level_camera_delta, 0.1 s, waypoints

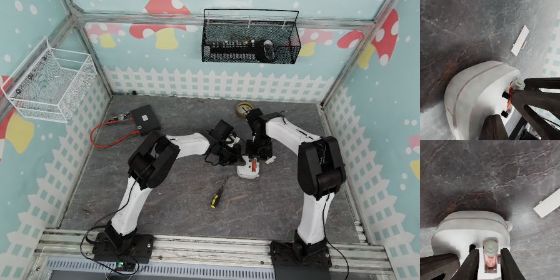R 206 814 467, 0 100 -1, 99 0 -14, 20. L 156 825 455, 75 65 -10, 65 -76 -7, 2. Camera 875, 2 82 57, 100 -2 0

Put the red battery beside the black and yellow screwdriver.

R502508502500500500499 L487525491496499508502
